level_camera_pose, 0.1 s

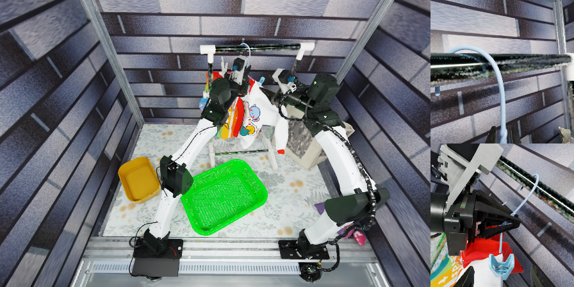R 196 352 567, -72 -3 69, 59 -57 58, 53. L 130 338 646, 53 -39 76, 84 12 -53, 12. Camera 865, 1 78 62, 100 -2 0
R549588392428497569559443558053 L533584412553461576584512447012

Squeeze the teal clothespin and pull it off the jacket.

R547590395428498570558444559052 L533584411553461576584512447000
